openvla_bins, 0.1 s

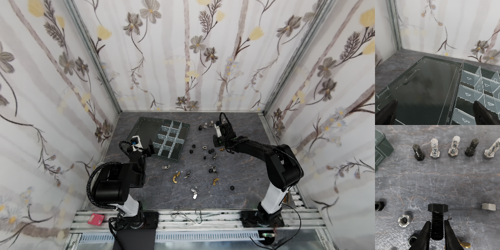R 187 90 994, -20 0 98, 96 -18 20, 15. L -264 103 912, -12 -66 75, 99 -17 0, 93. Camera 907, 2 -63 -77

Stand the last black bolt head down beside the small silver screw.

130 132 125 115 135 133 0 128 128 128 128 128 128 255
